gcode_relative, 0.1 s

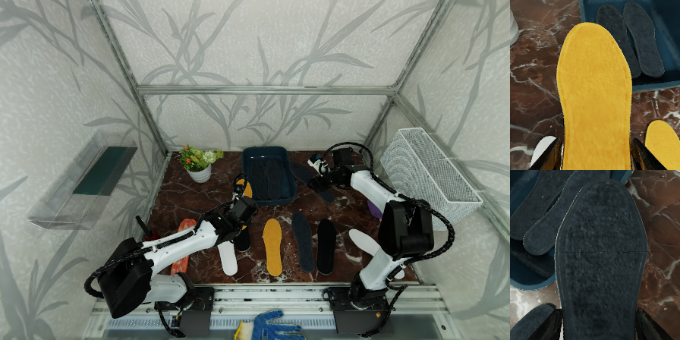R 426 -204 138, 45 38 -81, 60 -80 -5, 62. L 288 112 144, 72 -7 -69, -6 -100 4, 57. Camera -119 57 878, 64 0 -77, 0 -100 0

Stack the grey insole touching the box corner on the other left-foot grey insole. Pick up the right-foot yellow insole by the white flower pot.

T1 G91 G1 X3.6 Y10.3 Z0.6 A0.2 B0.1 C-1.5 S46.7
T2 G91 G1 X-6.0 Y-3.4 Z1.5 A0.0 B0.1 C0.1 S42.5
